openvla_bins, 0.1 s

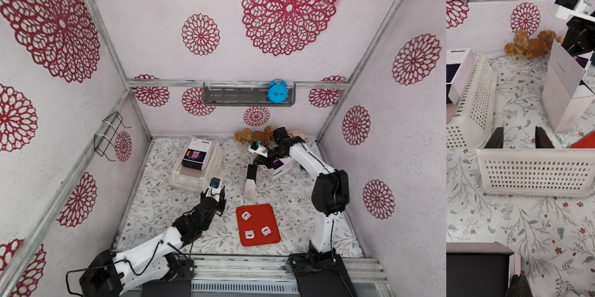R 163 71 938, -68 39 62, 19 -72 66, 0. L -14 168 789, 33 -51 79, 94 26 -22, 29. Camera 937, 0 -65 -76

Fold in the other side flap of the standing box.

128 130 128 128 128 128 0 128 128 128 128 128 128 82
